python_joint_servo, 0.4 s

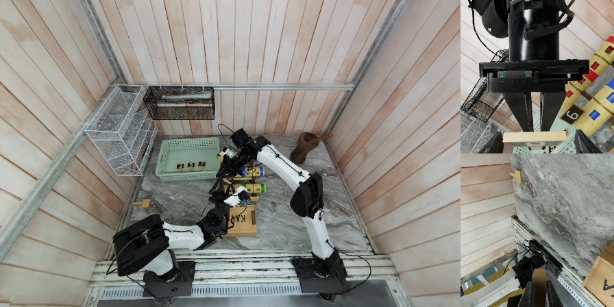R joints 38 129 127 -65 -47 41, 324 102 214, -24 75 -61, 1 -63 -78, 11. L joints -62 84 24 69 -55 60, 279 75 232, 99 -11 9, 0 -61 -79, 62. Camera -118 62 904, 63 -1 -77, -2 -100 0
right.servo_j([0.661, 2.246, 2.224, -1.136, -0.829, 0.708])
right.gripper.move(0.011)
left.servo_j([-1.074, 1.464, 0.417, 1.213, -0.965, 1.049])
left.gripper.move(0.062)

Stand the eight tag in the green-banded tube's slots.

right.servo_j([0.662, 2.250, 2.236, -1.147, -0.827, 0.707])
right.gripper.move(0.000)
left.servo_j([-1.071, 1.471, 0.412, 1.242, -0.963, 1.053])
left.gripper.move(0.032)
